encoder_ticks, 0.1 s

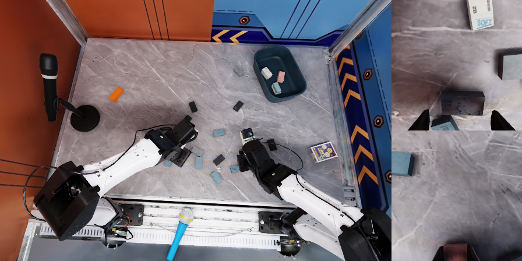R joints 37 79 25 -5 10 15, 249 -157 16, 53 17 -83, 31 -95 1, 23. L joints -43 95 56 -41 -2 -11, 230 100 32, 14 -8 -99, -52 -85 -1, 62. Camera 67 18 818, 31 2 -95, 5 -100 0
2465,2941,2337,1989,2163,2220,23,1561,3132,2680,1581,2023,1919,62

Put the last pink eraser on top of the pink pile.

2395,2866,2432,1837,2124,2165,15,1604,2998,2735,1423,2006,1853,63
